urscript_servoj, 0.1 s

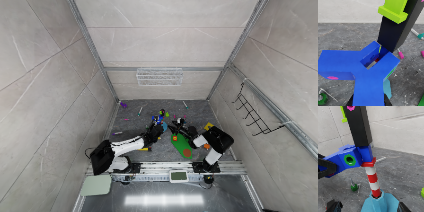R joints 31 100 18 82 -22 13, 303 -49 160, 60 80 0, 78 -59 -21, 68. L joints -55 76 41 2 -40 -27, 295 68 186, 89 -17 -43, -15 -99 8, 28. Camera -122 65 910, 65 -1 -76, -1 -100 0
servoj([0.5443, 1.7441, 0.3202, 1.4230, -0.3817, 0.2194]) # right
rq_move(73) # right
servoj([-0.9619, 1.3250, 0.7114, 0.0378, -0.6894, -0.4704]) # left
rq_move(180) # left

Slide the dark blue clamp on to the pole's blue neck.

rq_move(70) # right
servoj([-0.9627, 1.3351, 0.7762, -0.0751, -0.6889, -0.4748]) # left
rq_move(255) # left
